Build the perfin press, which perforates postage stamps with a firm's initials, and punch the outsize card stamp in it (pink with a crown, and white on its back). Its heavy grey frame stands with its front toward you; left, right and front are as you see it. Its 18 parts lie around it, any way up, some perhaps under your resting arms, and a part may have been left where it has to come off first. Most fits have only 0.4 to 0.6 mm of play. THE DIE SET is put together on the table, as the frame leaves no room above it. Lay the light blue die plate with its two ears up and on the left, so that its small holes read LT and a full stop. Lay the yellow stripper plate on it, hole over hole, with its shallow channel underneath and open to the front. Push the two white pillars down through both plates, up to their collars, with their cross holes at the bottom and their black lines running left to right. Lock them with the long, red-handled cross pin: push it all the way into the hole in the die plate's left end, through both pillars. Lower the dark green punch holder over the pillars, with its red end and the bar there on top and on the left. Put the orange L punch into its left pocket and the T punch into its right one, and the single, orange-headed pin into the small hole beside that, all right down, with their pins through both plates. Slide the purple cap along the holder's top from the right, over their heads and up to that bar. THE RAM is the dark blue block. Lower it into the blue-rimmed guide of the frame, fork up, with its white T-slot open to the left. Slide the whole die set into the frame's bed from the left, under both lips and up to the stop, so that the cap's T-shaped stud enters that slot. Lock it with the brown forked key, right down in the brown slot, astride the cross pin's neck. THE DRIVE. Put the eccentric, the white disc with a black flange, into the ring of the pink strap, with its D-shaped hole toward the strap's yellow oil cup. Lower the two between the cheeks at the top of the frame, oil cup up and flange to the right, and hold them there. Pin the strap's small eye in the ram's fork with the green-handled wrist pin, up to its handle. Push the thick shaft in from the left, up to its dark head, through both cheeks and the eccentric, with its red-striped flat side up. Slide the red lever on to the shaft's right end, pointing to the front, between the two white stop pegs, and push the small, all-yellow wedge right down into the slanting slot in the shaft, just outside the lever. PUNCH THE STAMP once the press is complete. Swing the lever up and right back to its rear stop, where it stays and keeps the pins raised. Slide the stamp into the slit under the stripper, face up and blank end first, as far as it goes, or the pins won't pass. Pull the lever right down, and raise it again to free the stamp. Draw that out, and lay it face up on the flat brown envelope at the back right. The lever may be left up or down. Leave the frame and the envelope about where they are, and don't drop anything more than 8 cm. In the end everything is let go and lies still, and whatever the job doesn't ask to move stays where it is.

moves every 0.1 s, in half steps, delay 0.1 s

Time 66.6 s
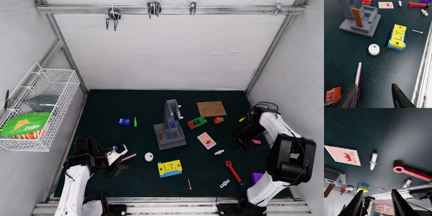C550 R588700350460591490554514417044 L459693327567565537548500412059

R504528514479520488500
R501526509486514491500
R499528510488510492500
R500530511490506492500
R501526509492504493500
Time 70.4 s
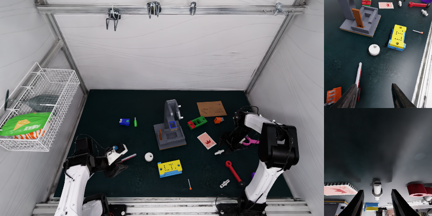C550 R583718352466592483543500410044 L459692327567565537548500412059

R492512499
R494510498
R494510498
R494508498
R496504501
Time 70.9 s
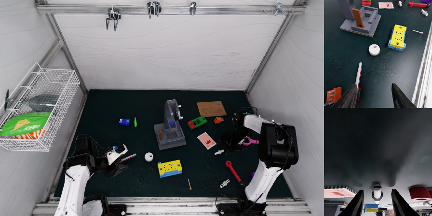C550 R583719352465592484542500409044 L459692327567565537548500412059

hold
hold
hold
hold
R501500498498498499460
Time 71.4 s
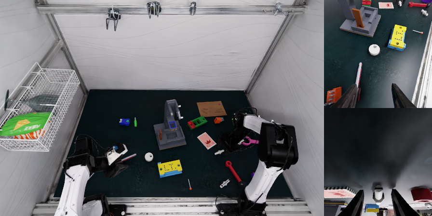C550 R582719353464592484542501409044 L459692327567565537548500412059

R501500498498500499460
R501500498498500499477
R501498498498500499490
R501500498498498499490
R501500498500500500490
R501500498
R500498500
R501478498
R501456498
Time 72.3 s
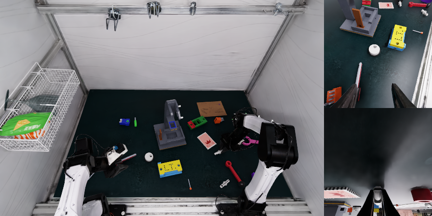C550 R582719352464592484542500409011 L459692327567565537548500412059

R502456501
R502462507
R502470507
R502474507507500498490
R503476510507500498490
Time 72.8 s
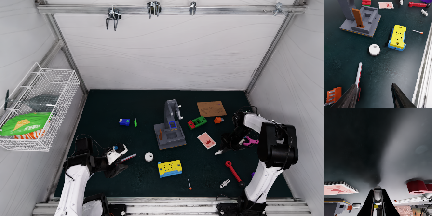C550 R582717351464591480542497409011 L459692327567565537548500412059

R502476511509500499490
R502478511509500499490
R502486507
R501496503
hold
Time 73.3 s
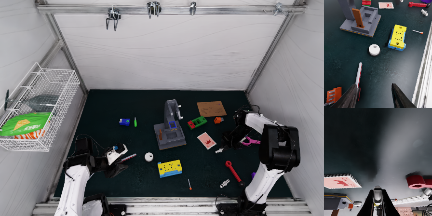C550 R582714352464592484542501409011 L459692327567565537548500412059

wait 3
R499498497502488488490
R497492497504478476490
R494490498508474471490
R497488501510476472490
R505492504512480472490
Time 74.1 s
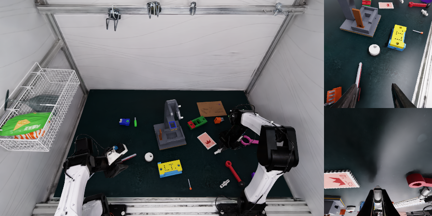C550 R579713352475595483552498415011 L459692327567565537548500412059

R507498505512480472490
R496498505514474471490
R485498507519468469490
R478496507524464468490
R476498509526464467490
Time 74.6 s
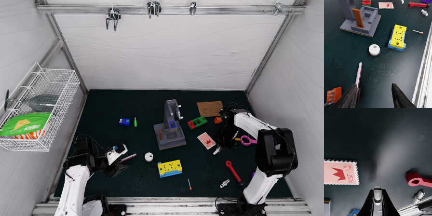C550 R576711352492599487564495424011 L459692327567565537548500412059

R475496512528464468490
R473496516531464466490
R471494517534466469490
R468492519536466470490
R466488520539466473490
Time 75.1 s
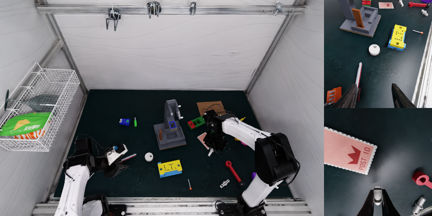C550 R568709351511599503581493442011 L459692327567565537548500412059

R461484520541466474490
R457482519543468475490
R455480520544468477490
R452478517547470480490
R450474516548470483490
